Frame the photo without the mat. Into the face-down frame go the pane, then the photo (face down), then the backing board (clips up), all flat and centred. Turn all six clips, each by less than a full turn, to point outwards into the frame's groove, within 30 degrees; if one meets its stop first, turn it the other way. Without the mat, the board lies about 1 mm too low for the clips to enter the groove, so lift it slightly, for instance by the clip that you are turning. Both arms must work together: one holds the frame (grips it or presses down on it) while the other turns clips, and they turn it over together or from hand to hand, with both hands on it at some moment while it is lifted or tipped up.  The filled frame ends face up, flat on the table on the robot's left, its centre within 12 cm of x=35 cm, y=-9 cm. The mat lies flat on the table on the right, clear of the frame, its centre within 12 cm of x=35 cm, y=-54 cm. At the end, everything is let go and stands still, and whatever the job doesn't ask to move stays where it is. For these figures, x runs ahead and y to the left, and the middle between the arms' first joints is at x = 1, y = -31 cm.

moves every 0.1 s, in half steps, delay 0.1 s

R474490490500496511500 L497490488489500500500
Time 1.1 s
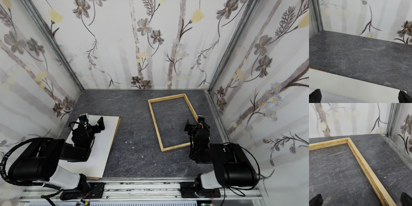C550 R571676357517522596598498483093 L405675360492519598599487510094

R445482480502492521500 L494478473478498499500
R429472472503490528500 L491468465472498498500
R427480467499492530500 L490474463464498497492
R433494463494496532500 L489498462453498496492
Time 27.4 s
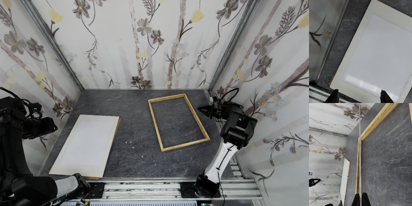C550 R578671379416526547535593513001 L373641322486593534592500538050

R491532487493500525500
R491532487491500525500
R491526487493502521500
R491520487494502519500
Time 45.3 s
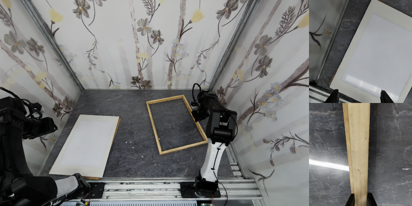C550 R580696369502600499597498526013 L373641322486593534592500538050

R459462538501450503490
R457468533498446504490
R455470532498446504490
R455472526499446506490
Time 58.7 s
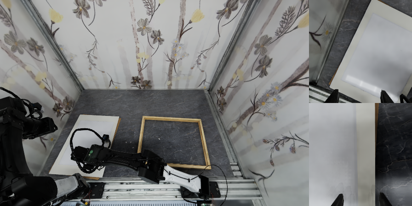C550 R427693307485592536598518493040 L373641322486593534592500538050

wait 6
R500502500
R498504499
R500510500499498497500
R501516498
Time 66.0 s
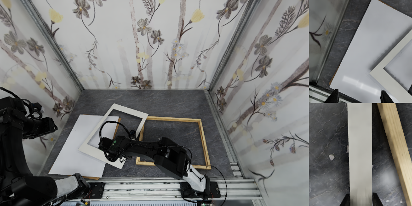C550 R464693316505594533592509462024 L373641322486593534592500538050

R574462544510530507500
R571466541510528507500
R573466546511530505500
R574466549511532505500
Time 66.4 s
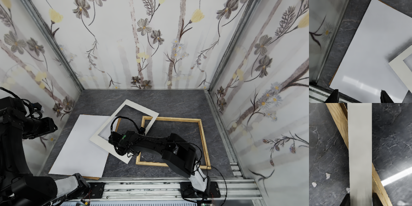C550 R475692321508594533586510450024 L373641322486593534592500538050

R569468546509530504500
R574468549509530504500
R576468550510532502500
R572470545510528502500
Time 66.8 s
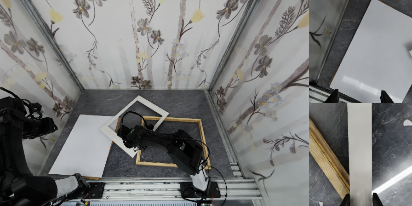C550 R486692328512594532578511438024 L373641322486593534592500538050

R572470550510530502500
R575472552509530500500
R570472549509530500500
R573472553509530500500
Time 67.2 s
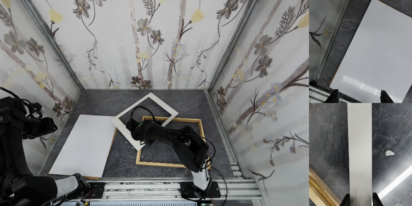C550 R496692335516594530568512428024 L373641322486593534592500538050

R575472553507530499500
R570472549507528499500
R570472554507530499500
R569472555508530497500
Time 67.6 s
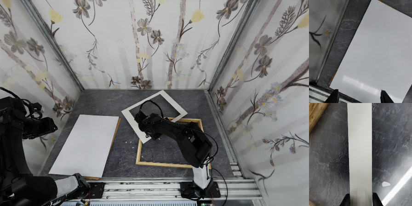C550 R506692344520594528557512418024 L373641322486593534592500538050

R561470554508528497500
R561472560506530496500
R562480563504530495500
R560488556501528492500
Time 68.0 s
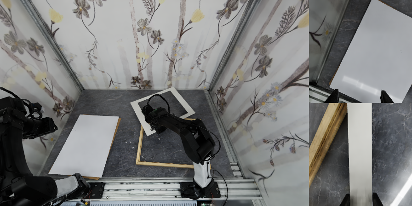C550 R515689353522594527544515411024 L373641322486593534592500538050

R565490556501530492500
R566488558501530492500
R561486554501528494500
R561490558501530494500
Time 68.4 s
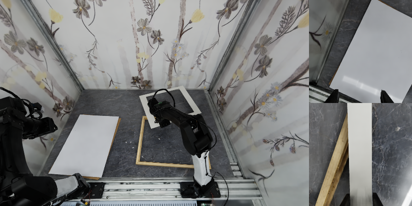C550 R522690361526594524533515407024 L373641322486593534592500538050

R563494559499530493500
R556496551499528493500
R559500553497528492500
R561500554498530490500
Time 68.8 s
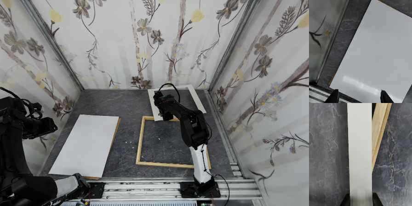C550 R531691374528594520517516403024 L373641322486593534592500538050

R553498548498526490500
R550510536498524490500
R545518522495520491500
R534530511497514492500
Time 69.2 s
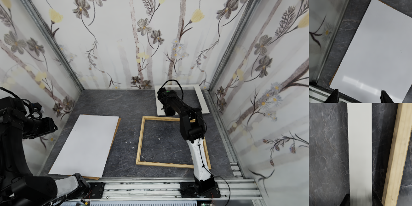C550 R536694384531594517505516401024 L373641322486593534592500538050

R525540503497510492500
R519524497499506493500
R515512496499504493500
R513504495499504493514
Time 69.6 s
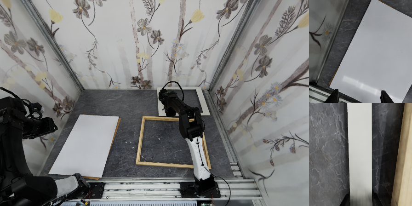C550 R539699385532594514502515401024 L373641322486593534592500538050

R516502494499504493513
R515502491499504493511
R515502487496504494500
R515488487498504495500
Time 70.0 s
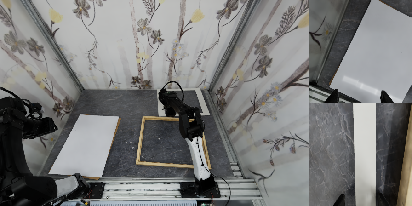C550 R539699386532593517502517401036 L373641322486593534592500538050

R514474489500504496500
R513460491503504497500
R511444494507504499500
R511438494503488497500
R510432493498472495500
R510432493494458495500
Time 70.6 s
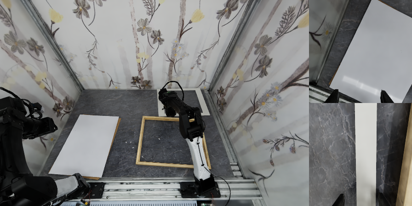C550 R539697386532593518504517402038 L373641322486593534592500538050

R509436491490450493500
R508442488488446492494
R504444486488444492494
R501444487487444494494
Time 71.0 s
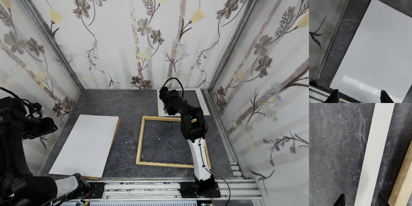C550 R539692386530593520527512404034 L373641322486593534592500538050

R499444488487442494500
R497444488489442495500
R498442486490442493500
R497442483490442493500
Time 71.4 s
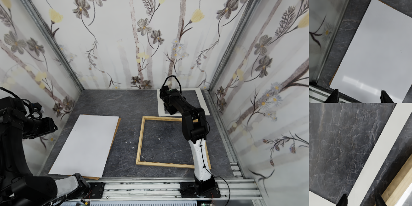C550 R538690385527594521551504414030 L373641322486593534592500538050

R495442482490440493500
R491444481490440493500
R490446478490440493500
R489446475490440493500
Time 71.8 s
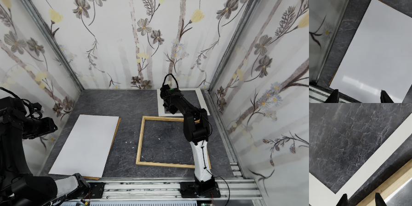C550 R537686384524594523573498431030 L373641322486593534592500538050

R487446475492440494500
R486446474492440494500
R482446472492440494500
R477448472492440494500
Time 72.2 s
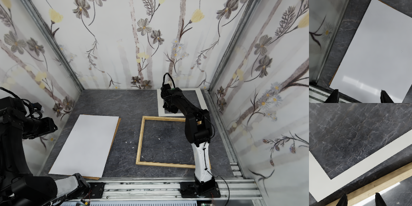C550 R536683382521595524588492454030 L373641322486593534592500538050

R477450468492438494500
R478450466494438495500
R478448466494438495500
R477446468496440494500
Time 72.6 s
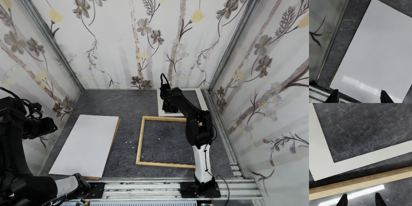C550 R533680379517596524597487481030 L373641322486593534592500538050

R475448469496440494500
R474454464496442494500
R477456468495448496500
R481458469497454497500
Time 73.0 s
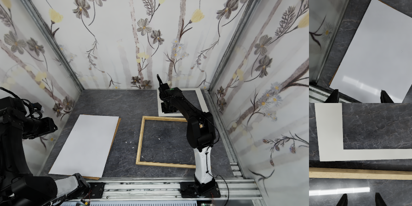C550 R529677375514596525598484508030 L373641322486593534592500538050

R484460473499462497500
R486460474499466497500
R486460474498468499500
R486460474498470499500
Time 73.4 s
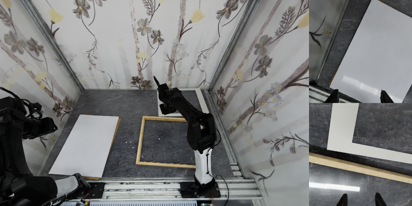C550 R527675373512596525595481526030 L373641322486593534592500538050

R488462477500474500500
R491464481502482501500
R495466482503490503500
R497468483503494503500
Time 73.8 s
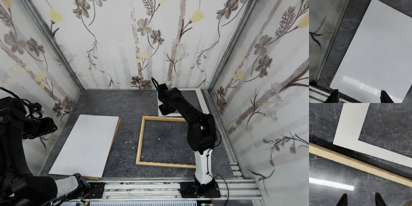C550 R526674372511596525591480536030 L373641322486593534592500538050

R498470486503496503500
R497468488503496503500
R496472489
R497482492
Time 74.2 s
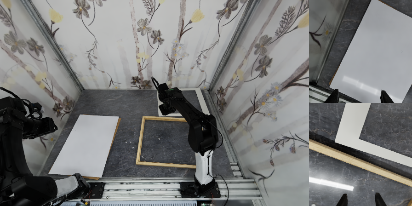C550 R525672371509596526591481537030 L373641322486593534592500538050

R498496495
hold
hold
hold
